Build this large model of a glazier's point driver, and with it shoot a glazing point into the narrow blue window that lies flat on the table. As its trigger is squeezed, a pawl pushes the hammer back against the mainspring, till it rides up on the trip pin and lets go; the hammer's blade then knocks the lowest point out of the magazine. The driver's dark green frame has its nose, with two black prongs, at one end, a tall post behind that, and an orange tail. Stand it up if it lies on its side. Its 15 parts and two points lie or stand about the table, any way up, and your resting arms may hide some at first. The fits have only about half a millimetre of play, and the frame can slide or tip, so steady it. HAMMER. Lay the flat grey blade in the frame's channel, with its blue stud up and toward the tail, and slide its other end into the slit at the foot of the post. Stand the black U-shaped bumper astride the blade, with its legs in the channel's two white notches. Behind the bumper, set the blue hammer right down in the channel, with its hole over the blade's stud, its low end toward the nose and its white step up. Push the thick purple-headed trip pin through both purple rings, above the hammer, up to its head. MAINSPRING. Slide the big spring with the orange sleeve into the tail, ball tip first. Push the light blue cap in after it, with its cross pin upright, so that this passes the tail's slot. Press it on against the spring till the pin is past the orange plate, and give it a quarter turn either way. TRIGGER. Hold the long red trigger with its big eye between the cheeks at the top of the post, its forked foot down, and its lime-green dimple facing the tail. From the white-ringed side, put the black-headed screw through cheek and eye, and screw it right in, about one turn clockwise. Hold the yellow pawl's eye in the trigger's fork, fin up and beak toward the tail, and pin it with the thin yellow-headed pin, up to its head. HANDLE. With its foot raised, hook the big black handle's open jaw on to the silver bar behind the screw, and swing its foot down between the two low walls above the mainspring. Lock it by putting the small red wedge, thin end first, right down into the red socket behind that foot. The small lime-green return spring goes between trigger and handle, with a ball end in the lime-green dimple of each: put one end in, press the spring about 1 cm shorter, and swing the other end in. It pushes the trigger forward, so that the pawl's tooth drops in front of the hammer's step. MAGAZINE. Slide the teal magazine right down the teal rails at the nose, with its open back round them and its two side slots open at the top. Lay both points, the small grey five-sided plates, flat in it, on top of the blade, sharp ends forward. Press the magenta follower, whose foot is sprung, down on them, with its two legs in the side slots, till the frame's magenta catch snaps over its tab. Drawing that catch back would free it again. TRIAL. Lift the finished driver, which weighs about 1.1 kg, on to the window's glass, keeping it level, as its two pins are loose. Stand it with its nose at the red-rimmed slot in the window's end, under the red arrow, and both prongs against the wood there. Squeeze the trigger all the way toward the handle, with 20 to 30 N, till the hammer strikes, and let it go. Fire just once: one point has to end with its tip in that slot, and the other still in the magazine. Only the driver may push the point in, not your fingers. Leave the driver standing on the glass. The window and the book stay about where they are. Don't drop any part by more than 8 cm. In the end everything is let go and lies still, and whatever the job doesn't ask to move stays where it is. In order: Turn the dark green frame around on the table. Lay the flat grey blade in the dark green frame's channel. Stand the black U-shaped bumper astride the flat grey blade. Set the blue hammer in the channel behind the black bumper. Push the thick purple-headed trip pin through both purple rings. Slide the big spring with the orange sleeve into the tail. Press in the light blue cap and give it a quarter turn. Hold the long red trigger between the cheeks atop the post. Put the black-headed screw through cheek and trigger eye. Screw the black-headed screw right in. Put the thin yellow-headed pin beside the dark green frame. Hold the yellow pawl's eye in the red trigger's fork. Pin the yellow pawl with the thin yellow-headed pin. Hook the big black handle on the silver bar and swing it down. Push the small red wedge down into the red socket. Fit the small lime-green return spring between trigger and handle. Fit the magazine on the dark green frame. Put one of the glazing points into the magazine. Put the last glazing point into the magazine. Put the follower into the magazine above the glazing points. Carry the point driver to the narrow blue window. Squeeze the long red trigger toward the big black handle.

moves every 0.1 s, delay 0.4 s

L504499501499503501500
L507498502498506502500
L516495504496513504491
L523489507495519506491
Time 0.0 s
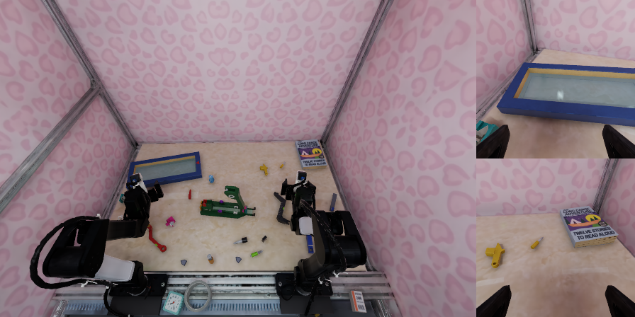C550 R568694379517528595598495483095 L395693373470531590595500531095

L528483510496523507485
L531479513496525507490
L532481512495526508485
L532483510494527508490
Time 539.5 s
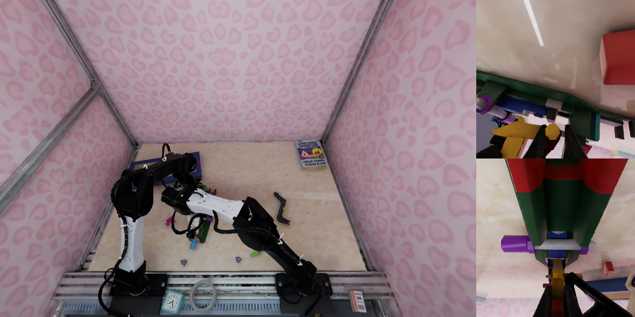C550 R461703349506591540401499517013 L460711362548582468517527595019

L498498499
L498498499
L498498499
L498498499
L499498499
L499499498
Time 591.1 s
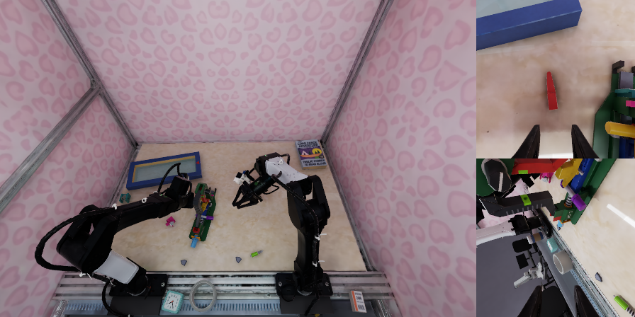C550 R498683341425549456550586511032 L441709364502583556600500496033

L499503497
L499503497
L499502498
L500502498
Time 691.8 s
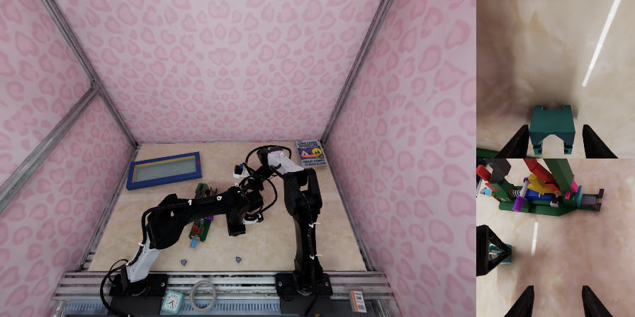C550 R505700368434571477495526597048 L495716329489599498519500402055

hold
hold
hold
L500499500499500500460
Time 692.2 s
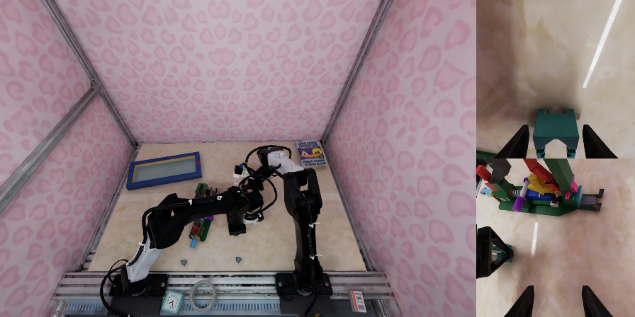C550 R505700368434571477495526597048 L496716330490599499519501402055

L500499500500500500460
L500500500500500501464
L500499500500500501466
L500499500500500500466
L500499500500500500466
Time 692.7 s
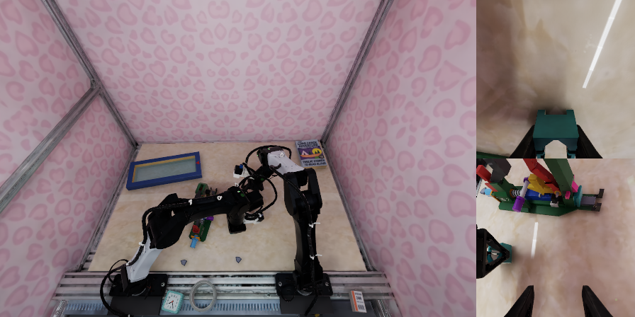C550 R505700368434571477495526597048 L496716330490600498519500402036

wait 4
L500493500
L500486500
L498470504501498499490
L496458508502496497490
L490444518505491492490
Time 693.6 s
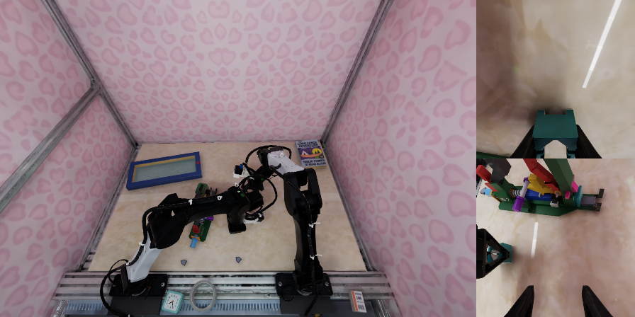C550 R505700368434571477495526597048 L496716330490599498519500402036

L484433527508487488490
L481421534511483484490
L481417537513481482490
L482420537513480481490
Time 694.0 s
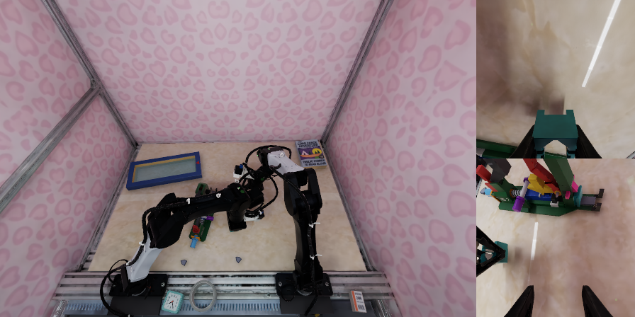C550 R505700368434571477495526597048 L495711332490599498521500402036

L483424535513481482490
L483426534513481482490
L484426534513481482490
L483424533513481482490
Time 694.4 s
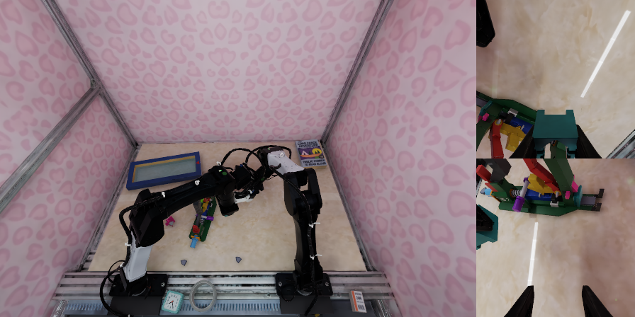C550 R505700368434571477495526597048 L488690344504600507539505408036

L482422534513481481490
L482442530509481484490
L483462526505480487490
L488494517498482492490
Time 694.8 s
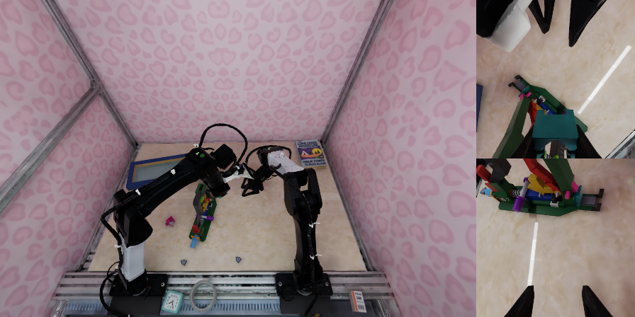C550 R505700368434571477495526597048 L482673356515597519556508418036

L494514513493484495490
L499525512492486497490
L499535513490487499490
L498538513489486499490
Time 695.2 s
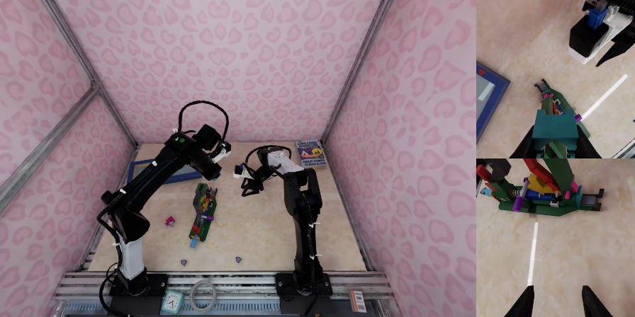C550 R505700368434571477495526597048 L476662366520594528572505431036

L498527510492489499490
L498527510493488499490
L498528509492488499490
L498527509493489499490
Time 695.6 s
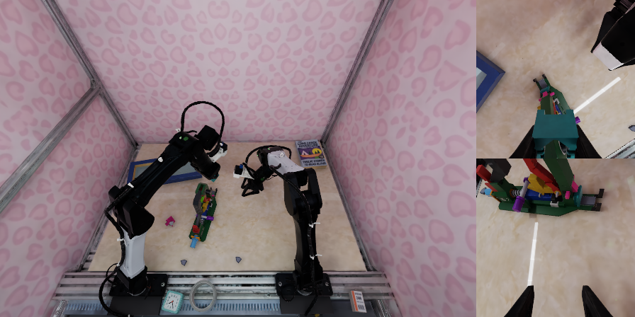C550 R505700368434571477495526597048 L474670369516597520579499439036

L498527509493490499490
L499520508495491499490
L501514507496492498490
L501511507497493498490
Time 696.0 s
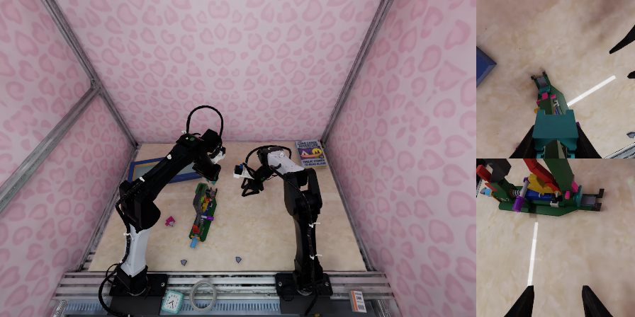C550 R505700368434571477495526597048 L473682371512599510586494449036

L501509508498493498490
L501508508498493498490
L501508508498493498490
L501509507498493499490
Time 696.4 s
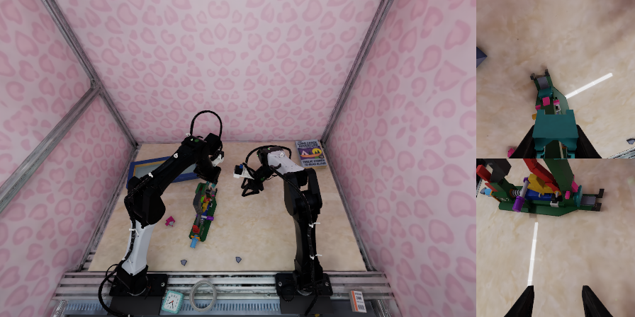C550 R505700368434571477495526597048 L472690373510599503589492455036

L501509507497493499490
L500509507497493499490
L500509507497493499490
L499509505497493500490
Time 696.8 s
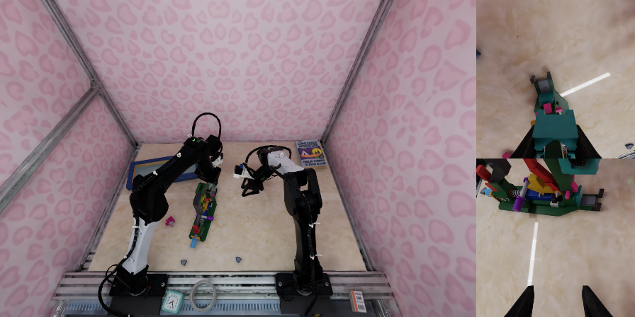C550 R505700368434571477495526597048 L471694374510600500591491460036

L499509505497494500490
L501507502498494501490
L501505499499495502490
L500503498500494504490
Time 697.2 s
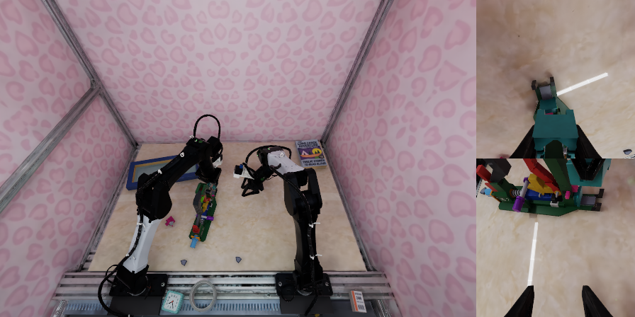C550 R505700368434571477495526597048 L470699376509599495593490465036

L500503498500494505490
L498505497500494506490
L497506497500494506490
L498505497500495507490
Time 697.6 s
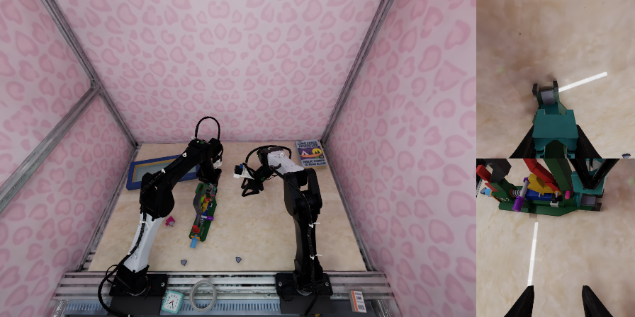C550 R505700368434571477495526597048 L470702376508599493595490469036

L498506496500495507490
L499506495500496507490
L500504496500496506490
L500501497501497504490
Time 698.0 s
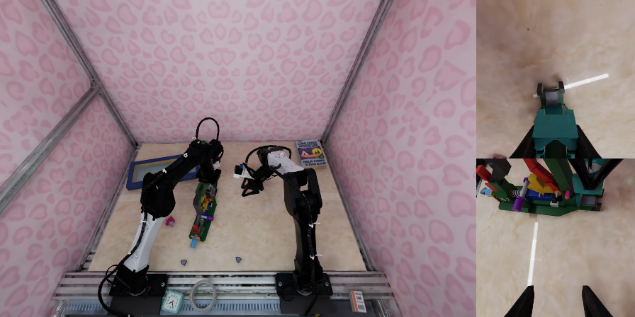C550 R505700368434571477495526597048 L469704376504600492597494475036

L500500498501498503490
L501498498
L501498498
L501498498
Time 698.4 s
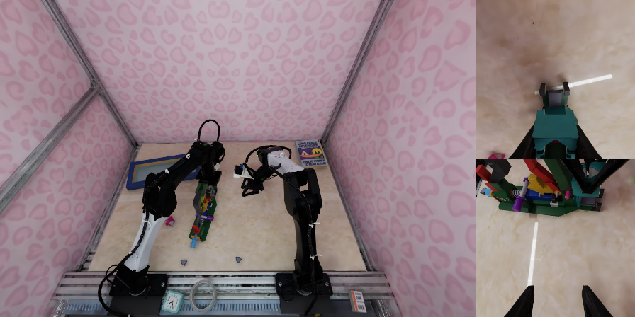C550 R505700368434571477495526597048 L468707376499600491597498477036

L501498498
L501498498
L501498498
L500498499
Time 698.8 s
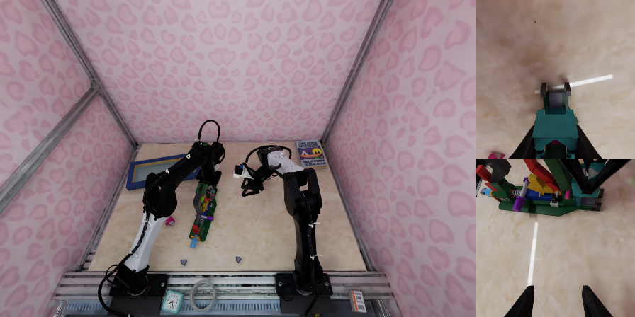C550 R505700368434571477495526597048 L468707376499600491598499478036

L499498499
L499497500
L500497500
L501496501
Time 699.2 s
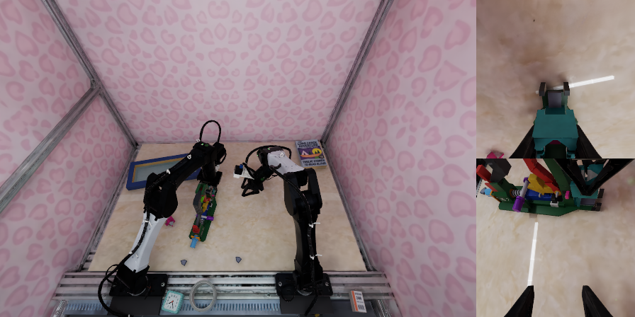C550 R505700368434571477495526597048 L469707375497600491598501478036

L501496501
L499498502
L498501503500499498490
L498501503
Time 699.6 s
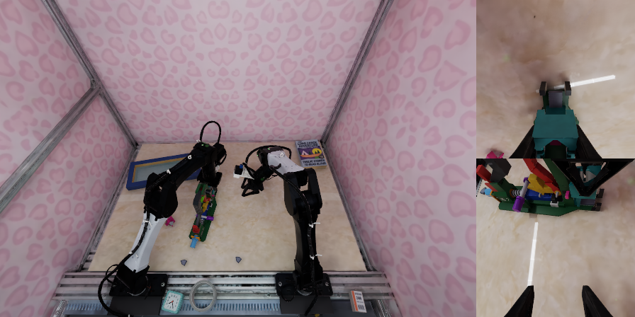C550 R505700368434571477495526597048 L468707375497600491598501478036

L499499503
L501499502
L501498502
L501498502
L500498502
L501499502
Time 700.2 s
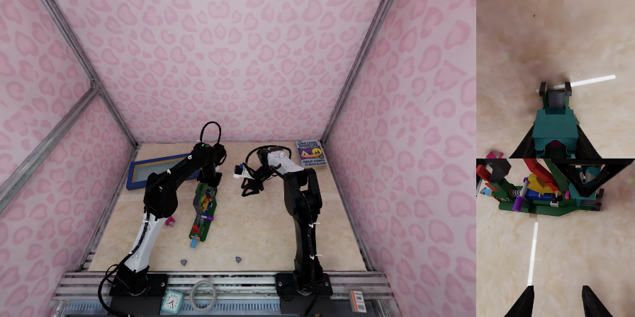C550 R505700368434572477495526597048 L468708375497599490598501478036

L500498502
L500499502
L499499501
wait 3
L500498500
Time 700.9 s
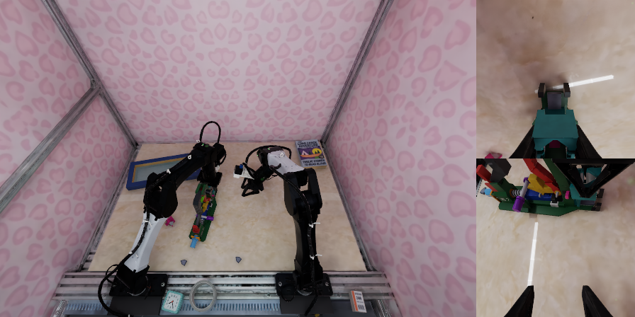C550 R505700368434572477495526597048 L468708375498600490598500479036

L499497500
L499497500
L499498500
hold
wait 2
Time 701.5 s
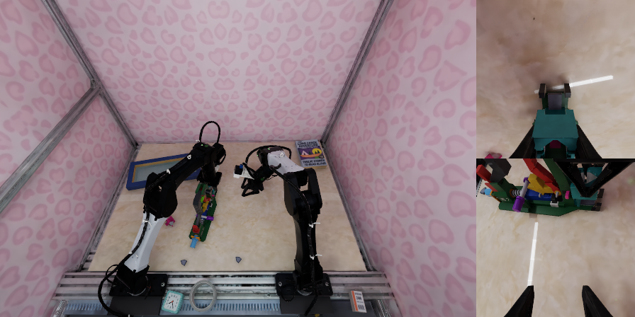C550 R505700368434572477495526597048 L468708375499600491598499479036

L499501499
L499503500499500501490
L499504500
L500505500
L500505500
L500505500
L500505500
L500505500
L500505500
L500505500
L500505500
L500505500
L500505500
L500505500
L500505500
L500505500
L500505500
L499503500
L499500500
L499497500501500501490
L499494501
L499494500
L500495500
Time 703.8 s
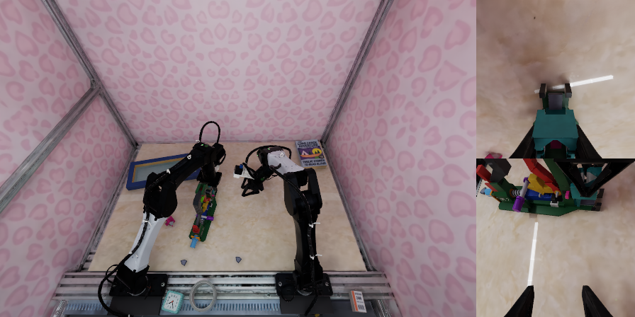C550 R505700368434572477495526597048 L468708375498599490598500479036

L500495500
L500495500
L500495499
L499497498
L499498498
L499498499
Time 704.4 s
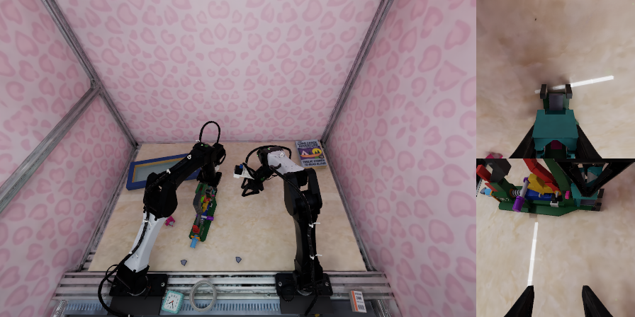C550 R505700368434572477495526597048 L468708376498600491598500479036

L500498499
hold
hold
hold
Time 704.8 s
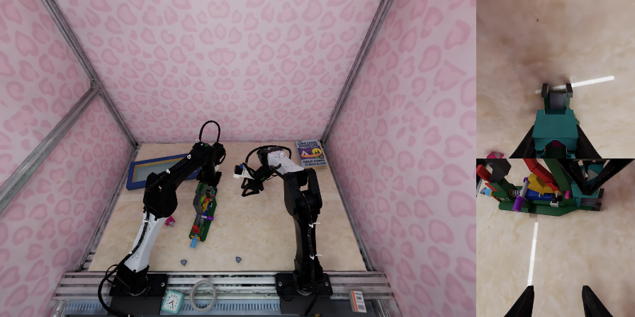C550 R505700368434572477495526597048 L468707375497600491598501479036

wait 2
L502498499
L505497498500501499490
L504497499
L504498499
L504498499
L503499499
L503499499
L503499499
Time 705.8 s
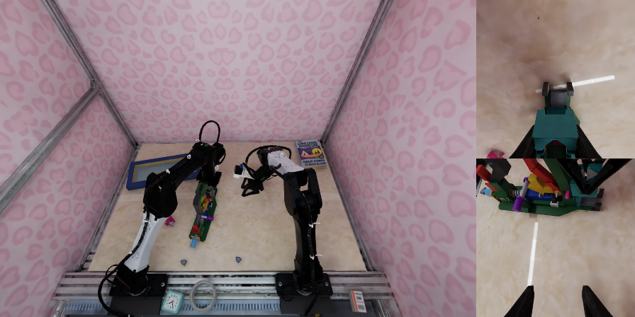C550 R505700368434572477495526597048 L468707375497600491598501479036

L503499499
L503499499
L503499499
L502499500
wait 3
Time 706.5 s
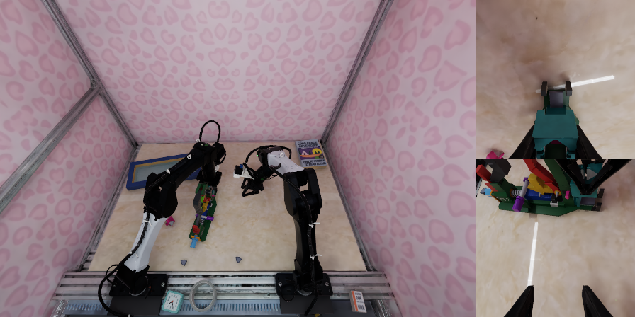C550 R505700368434572477495526597048 L468707375497600491598501479036

hold
L499503500
L498504500
L497505501500499501490
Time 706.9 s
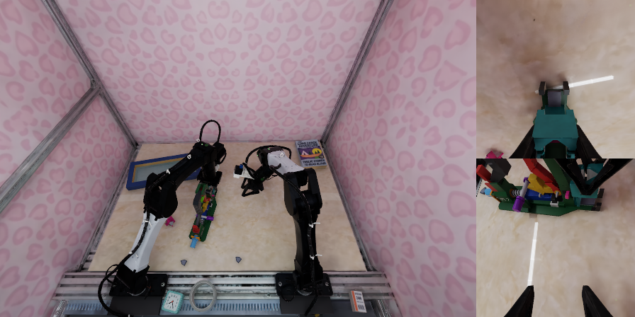C550 R505700368434572477495526597048 L469706375498600491598500479036

L495506502
L495508502
L495509502499499502490
L496508501
L497508501
L497508502
L496508502
L496507502
L497508501
L498507501
L498504501
L498502501
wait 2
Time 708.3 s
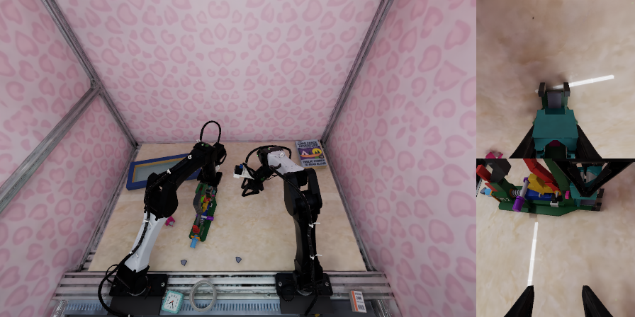C550 R505700368434572477495526597048 L469708375497599490598501479036

hold
L500501501
L500502500
L500505500
